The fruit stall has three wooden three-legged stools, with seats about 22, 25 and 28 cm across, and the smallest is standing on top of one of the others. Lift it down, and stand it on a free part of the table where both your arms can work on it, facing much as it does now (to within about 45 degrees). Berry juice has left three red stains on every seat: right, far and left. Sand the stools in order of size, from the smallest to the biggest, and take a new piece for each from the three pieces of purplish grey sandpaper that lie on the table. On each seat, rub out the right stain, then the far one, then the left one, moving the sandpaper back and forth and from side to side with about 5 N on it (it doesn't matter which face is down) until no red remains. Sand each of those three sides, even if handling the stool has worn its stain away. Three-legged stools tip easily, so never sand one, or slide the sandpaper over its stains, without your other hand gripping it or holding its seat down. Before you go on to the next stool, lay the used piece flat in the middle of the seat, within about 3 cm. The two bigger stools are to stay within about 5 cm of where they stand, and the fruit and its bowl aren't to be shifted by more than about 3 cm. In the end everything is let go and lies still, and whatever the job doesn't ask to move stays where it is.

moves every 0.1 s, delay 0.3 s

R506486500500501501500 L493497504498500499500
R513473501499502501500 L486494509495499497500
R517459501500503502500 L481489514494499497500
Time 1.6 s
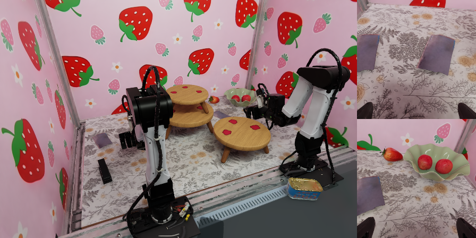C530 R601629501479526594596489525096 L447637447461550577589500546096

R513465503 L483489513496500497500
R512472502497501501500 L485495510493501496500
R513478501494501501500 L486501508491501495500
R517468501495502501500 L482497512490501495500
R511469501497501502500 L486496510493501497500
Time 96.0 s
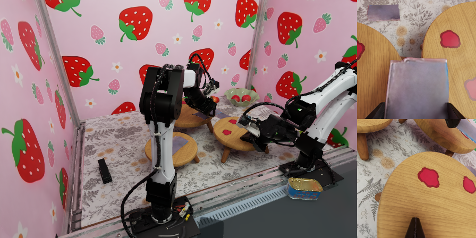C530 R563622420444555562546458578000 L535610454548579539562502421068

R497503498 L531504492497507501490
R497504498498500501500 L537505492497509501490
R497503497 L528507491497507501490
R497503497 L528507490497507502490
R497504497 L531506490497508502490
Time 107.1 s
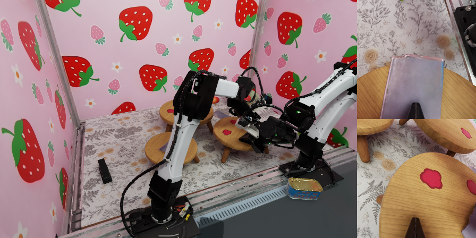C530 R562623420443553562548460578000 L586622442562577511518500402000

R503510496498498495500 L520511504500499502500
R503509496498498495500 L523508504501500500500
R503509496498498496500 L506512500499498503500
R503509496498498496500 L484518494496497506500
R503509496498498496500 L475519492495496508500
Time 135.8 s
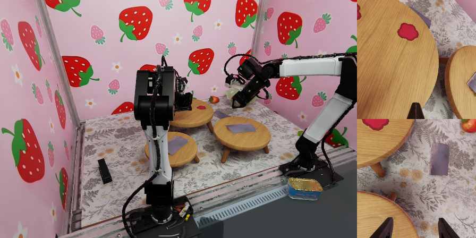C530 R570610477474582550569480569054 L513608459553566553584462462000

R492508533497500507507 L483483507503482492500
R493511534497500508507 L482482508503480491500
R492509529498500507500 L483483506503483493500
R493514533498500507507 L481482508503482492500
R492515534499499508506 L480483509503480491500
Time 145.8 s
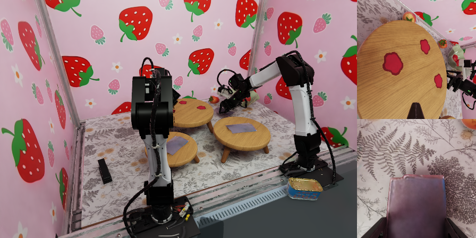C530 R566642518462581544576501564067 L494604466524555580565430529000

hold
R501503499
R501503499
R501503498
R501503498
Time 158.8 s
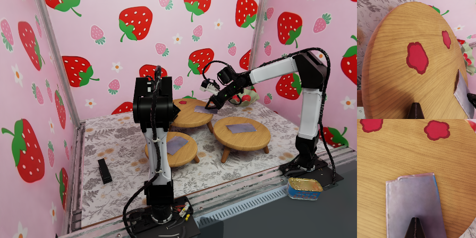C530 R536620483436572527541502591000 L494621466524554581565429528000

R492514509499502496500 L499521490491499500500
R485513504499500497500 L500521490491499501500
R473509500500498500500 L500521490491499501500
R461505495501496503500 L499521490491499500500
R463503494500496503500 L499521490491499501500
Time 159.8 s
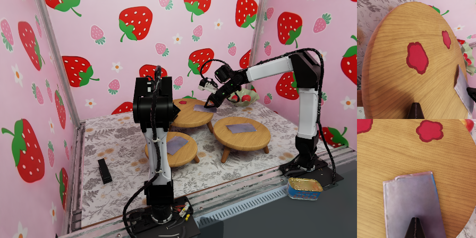C530 R532620486439575528542500591000 L494621466524554581565429528000

R521510510498503499500 L500521490491499501500
R534512514498506496500 L499521491491499501500
R533513514498506495500 L499521491491499500500
R535514515499506493500 L499521490491499500500
R536517514500506492500 L500521490491499501500
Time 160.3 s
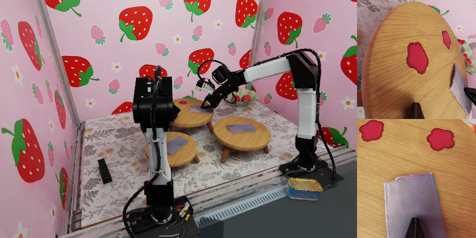C530 R532620485437573526541502591000 L494621466524554581565429528000

R516514507500503495500 L499521490491499501500
R495510501500501497500 L499521490491499500500
R485510497500499498500 L499521490491499500500
R473507494500497500500 L499521490491499501500
R460503489499495504500 L500521490491499501500
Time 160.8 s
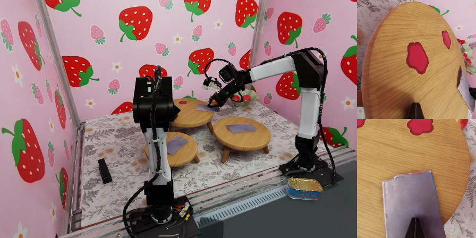C530 R539620488439574528544502590000 L494621466524554581565429528000

R461503490499494505500 L500521490491499500500
R458500487499493507500 L499521490491499500500
R457497486498493508500 L499521490491499501500
R459498503500496506500 L500520490491499501500
R464499520501500504500 L500521490491499501500
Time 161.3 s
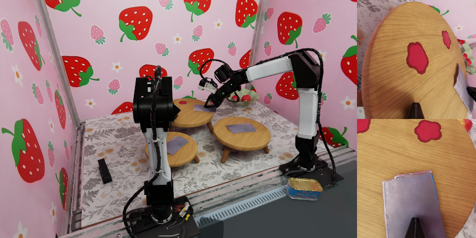C530 R533620486440575529543499590000 L494621466524554581565429528000

R472500530503503503500 L499521490491499500500
R471500535503503504500 L499521490491499501500
R467501537503502504500 L500521490491499501500
R464502538502502504500 L499521490491499501500
R467503535502501504500 L499521490491499500500
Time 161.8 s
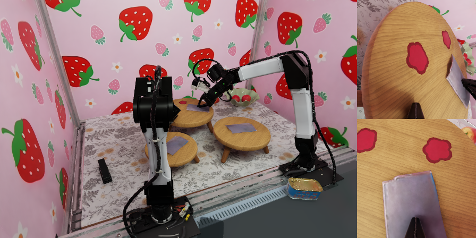C530 R524620489440575527541500591000 L494621466524554581565429528000

R473503530502501504500 L499520490491499500500
R481504522502501503500 L500520490491499501500
R483504520502501503500 L500521490491499501500
R484503520502501503500 L499521490491499501500
R483503521502501503500 L499521490491499501500
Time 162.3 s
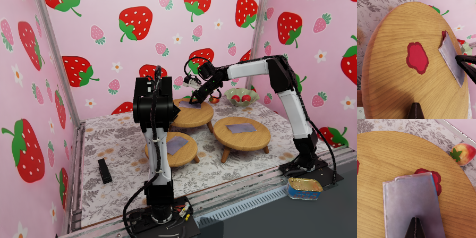C530 R515620499439574528542500591000 L494621466524554581565429528000

R483504520502501504500 L499521490491499501500
R485505519502501504500 L500521490491499501500
R485506519502501504500 L499521490491499500500
R484505520502501504500 L499521490491499500500
R485505519502501504500 L500521490491499501500
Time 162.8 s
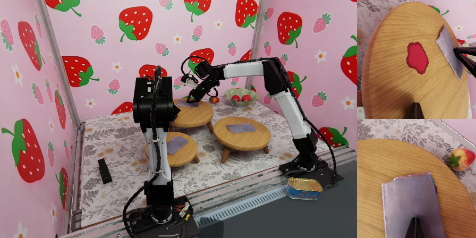C530 R512620501440575528542500591000 L494621466524554581565429528000

R487505517502501504500 L500520490491499501500
R490506515502501504500 L499521490491499500500
R490507514502501504500 L499521490491499501500
R490507514502501504500 L500521490491499501500
R500500500500500500500 L499521490491499501500
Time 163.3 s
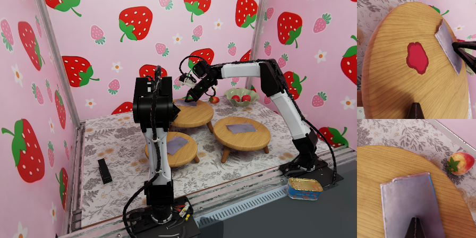C530 R510620503440575527542500591000 L494621466524554581565429528000

L499520490491499500500
L499521490491499500500
L499521490491499501500
L499521490491499501500
L500520490491499500500
L499521490491499501500
L500521490491499501500
L500521490491499501500
L499521490491499501500
L499521490491499501500
L499521490491499500500
R501510514502502502500 L499520490491499500500
R502519525503503503500 L500521490491499501500
R502520528503503504500 L500521490491499501500
R502517539505505503500 L499520490491499501500
R503514549507507502500 L499521490491499501500
R502516531504505501500 L499521490491499501500
R502520507501502499500 L499521490491499500500
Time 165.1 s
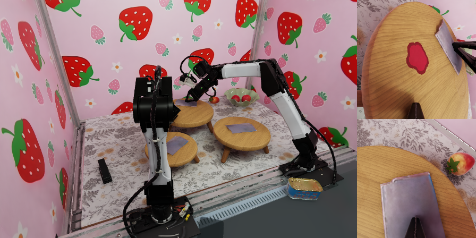C530 R510620504438574527542502591000 L494621466524554581565429528000

R502522489499500498500 L500521490491499500500
R502524474496498497500 L500521490491499501500
R503526463492496495500 L499521490491499501500
R503527460490495493500 L499521490491499501500
R502529453488494493500 L499521490491499501500
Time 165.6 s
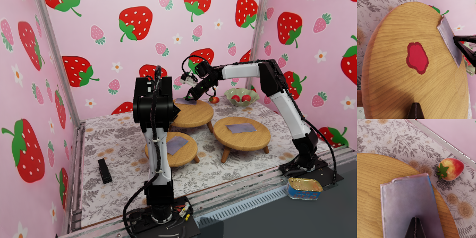C530 R511620509436570532544499590000 L494621466524554581565429528000

R500531446486492493500 L499521490491499501500
R498528466489495494500 L500521490491499501500
R495524489492497495500 L500520490491499501500
R493522504494499497500 L499521490491499501500
R493519518497501498500 L499521490491499501500
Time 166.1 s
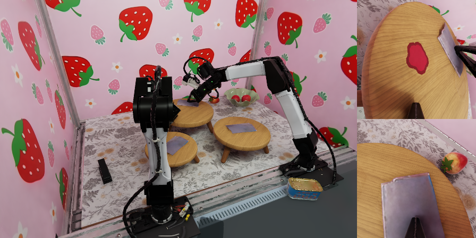C530 R513620502437571531543499590000 L494621466524554581565429528000

R493516532500503500500 L499521490491499501500
R492514533502503501500 L499521490491499501500
R495509539504504502500 L499521490491499501500
R499507544506505502500 L500521490491499501500
R508511533504505499500 L499521490491499501500
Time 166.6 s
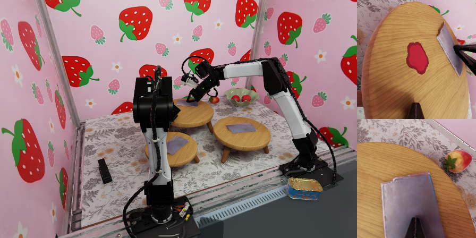C530 R512620505439573529543501590000 L494621466524554581565429528000

R518515520502505498500 L499521490491499501500
R525518508500504496500 L499521490491499501500
R532522503499504494500 L500521490491499501500
R536523500496504492500 L500521490491499501500
R536526497495504490500 L499520490491499501500
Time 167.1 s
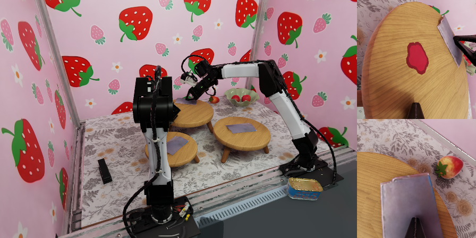C530 R512620510437571531544500590000 L494621466524554581565429528000

R515522493495501493500 L499521490491499501500
R495519488495498495500 L499521490491499501500
R484518487496497497500 L500521490491499500500
R473515483496495499500 L499521490491499501500
R461513478496493502500 L499521490491499501500
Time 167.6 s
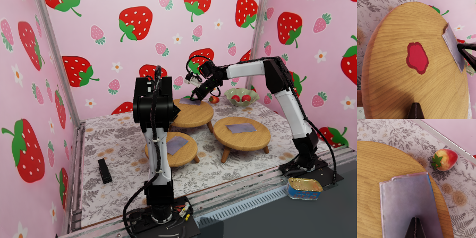C530 R517620508438572532546499589000 L494621466524554581565429528000

R458512477496492503500 L499521490491499501500
R450509473496491506500 L499520490491499501500
R447507470496490507500 L499521490491499501500
R470510481496493505500 L500521490491499501500
R493513493496497502500 L499521490491499500500
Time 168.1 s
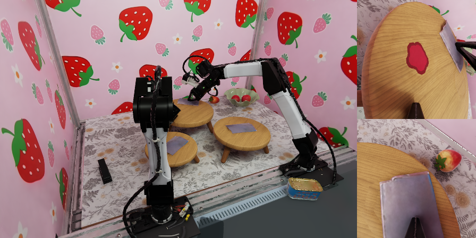C530 R512620506440574531545498589000 L494621466524554581565429528000

R508516501496499501500 L499521490491499501500
R521518507496501499500 L500521490491499501500
R532520511496503496500 L499521490491499501500
R534521511496504494500 L499521490491499501500
R541523515496506491500 L499521490491499501500
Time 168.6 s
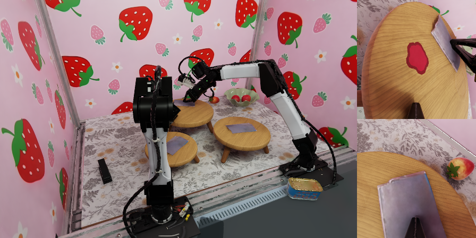C530 R508620503436571529542500591000 L494621466524554581565429528000

R545525518497507490500 L500521490491499501500
R524522510497505492500 L500521490491499501500
R503520503498502495500 L499521490491499501500
R488517497498500497500 L499520490491499501500
R475514492498498499500 L499521490491499501500
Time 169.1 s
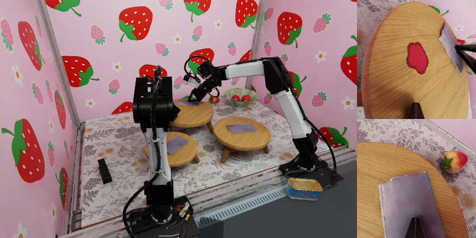C530 R516620506437572529543501590000 L494621466524554581565429528000

R465512487498496501500 L500521490491499501500
R462511486499495503500 L500521490491499501500
R456510482498493505500 L499521490491499501500
R453509479498492506500 L499521490491499501500
R459514468496493503500 L499521490491499501500
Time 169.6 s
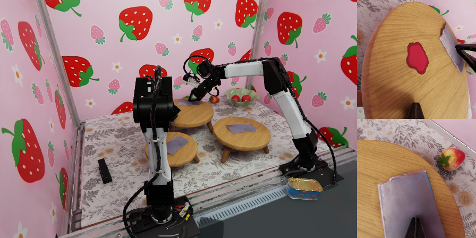C530 R513620505440574530544500590000 L494621466524554581565429528000

R468519458494495500500 L499521490491499501500
R469518450494496500500 L499521490491499501500
R467518441494495500500 L499521490491499501500
R469517444493493501500 L499521490491499501500
R470517444493493501500 L499520490491499501500
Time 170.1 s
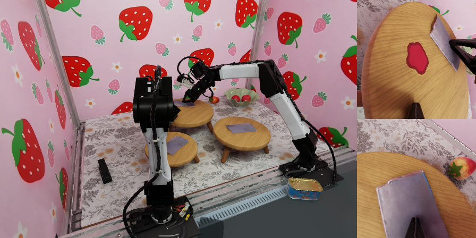C530 R506620501440573531544498590000 L494621466524554581565429528000

R474518450493494501500 L499521490491499501500
R476517452492494500500 L499521490491499501500
R478517456492493500500 L500521490491499501500
R479517457492493500500 L500521490491499501500
R481516459492493500500 L499520490491499501500
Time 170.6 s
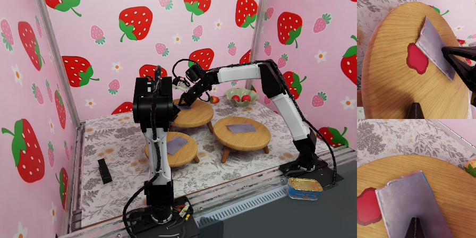C530 R501620491440573533544497590000 L494621466524554581565429528000

R482515461493493500500 L499521490491499501500
R482515461493493500500 L499521490491499501500
R482514461493493500500 L500521490491499500500
R482514462493493500500 L499521490491499501500
R483514463492493501500 L499521490491499501500
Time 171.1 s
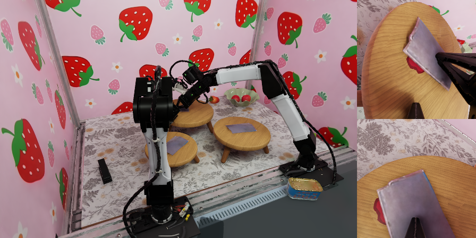C530 R498620486440573532544497590000 L494621466524554581565429528000

R483513462492492501500 L499521490491499501500
R484513464492492501500 L499521490491499501500
R484513465493492500500 L499521490491499501500
R485513467493492500500 L499521490491499501500
R485512469493492501500 L500521490491499501500
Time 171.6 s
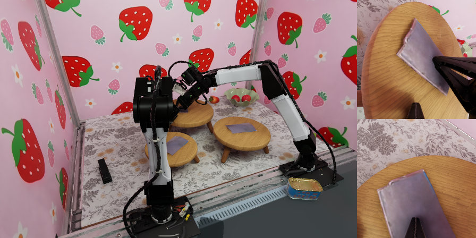C530 R497620483440573533545497589000 L494621466524554581565429528000

R500500500500500500500 L500521490491499501500
L499521490491499501500
L499521490491499501500
R498501497 L499520490491499501500
R498501497 L499521490491499501500
R498500497 L499521490491499501500
R498500497 L499521490491499501500
R498500498 L499521490491499501500
R498501498 L500521490491499501500
R497500498 L500521490491499501500
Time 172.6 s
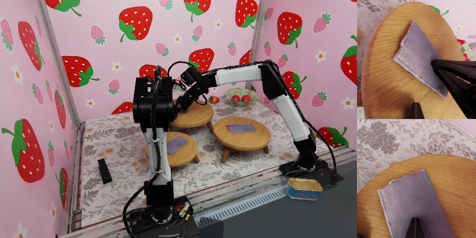C530 R497620482441574532544497590000 L494621466524554581565429528000

R497501498 L499521490491499501500
R497500498 L499521490491499501500
R496511506 L499521490491499501500
R495522515498500502500 L499521490491499501500
R495519526500502503500 L499521490491499501500
R494516537502503504500 L499521490491499501500
R494518521501501502500 L499521490491499501500
R495521501499499500500 L500521490491499500500
R496524484497497499500 L500521490491499501500
R497526470495495498500 L500521490491499501500
R499528458493493496500 L500521490491499501500
R499528454492493494500 L499521490491499501500
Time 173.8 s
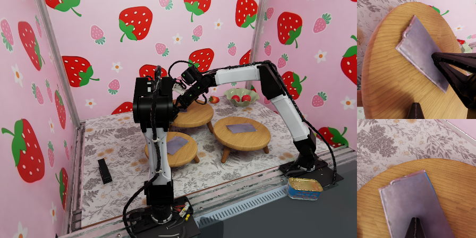C530 R496620485438572531544499590000 L494621466524554581565429528000

R500530444489491493500 L499521490491499501500
R499532437487489492500 L499521490491499501500
R498528458489491494500 L499521490491499501500
R496526482491494495500 L499521490491499501500
R495523499493497496500 L500520490491499501500
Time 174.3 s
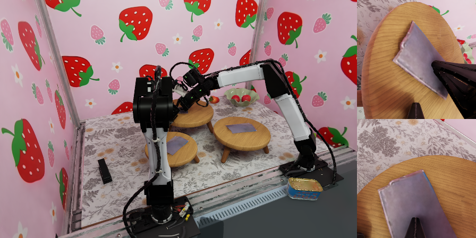C530 R497620480437570533544497590000 L494621466524554581565429528000

R494520513495499497500 L499521490491499501500
R495518527498501498500 L499521490491499501500
R493516530499502500500 L499521490491499500500
R494514539502504501500 L500521490491499501500
R497512545504506501500 L500521490491499501500
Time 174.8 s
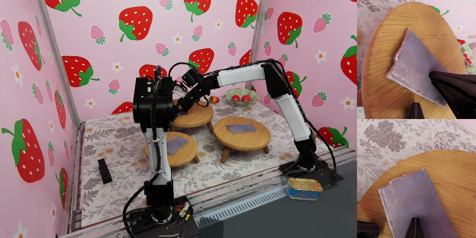C530 R497620478439573529542500591000 L494621466524554581565429528000

R490513525503503502500 L499521490491499501500
R483513504501499502500 L499520490491499501500
R483513496 L499521490491499501500
R476513485500496503500 L500521490491499501500
R470512474499494504500 L499521490491499501500
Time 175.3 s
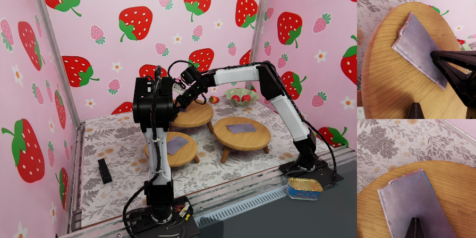C530 R495620485438572530544500590000 L494621466524554581565429528000

R466512466497492504500 L499521490491499501500
R463511460496490505500 L499521490491499501500
R479515470495492503500 L499520490491499501500
R498518482495495500500 L499520490491499501500
R509521492495497499500 L499521490491499501500
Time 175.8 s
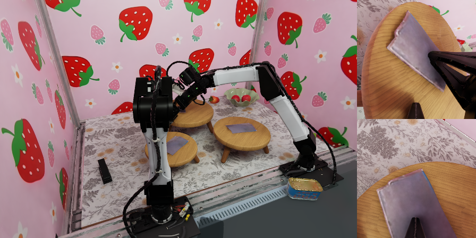C530 R493620483439572532544497590000 L494621466524554581565429528000

R522524497494499496500 L499521490491499501500
R533526503494501492500 L499521490491499501500
R532527503494502491500 L499521490491499501500
R536529508494503489500 L500521490491499501500
R540531511495504488500 L499521490491499501500
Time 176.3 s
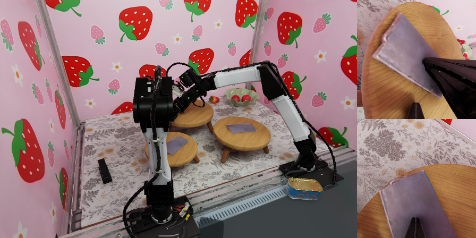C530 R494620480435570531542499591000 L494621466524554581565429528000

R522527505496502490500 L499521490491499501500
R502523498496500493500 L499521490491499501500
R490521494497499495500 L499521490491499501500
R477517489497497497500 L500521490491499501500
R466514485498495501500 L499521490491499501500
